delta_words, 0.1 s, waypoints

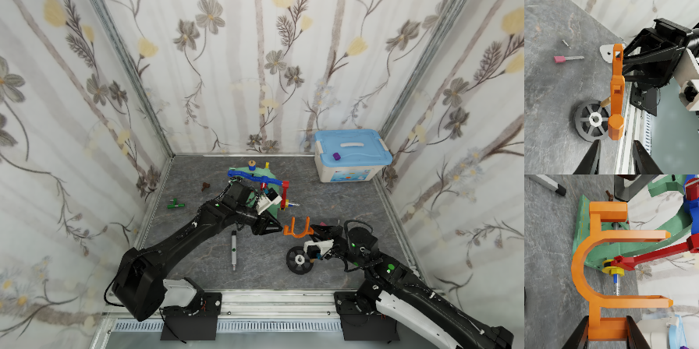R 181 705 318, -64 40 66, 8 -82 57, 30. L 52 674 322, 88 47 -10, 20 -55 -81, 28. Camera 897, 0 78 63, 100 0 0

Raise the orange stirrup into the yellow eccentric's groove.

R left 3 up 1 near 1 tipaway 1 close 14 L left 1 up 1 away 1 tipaway 0
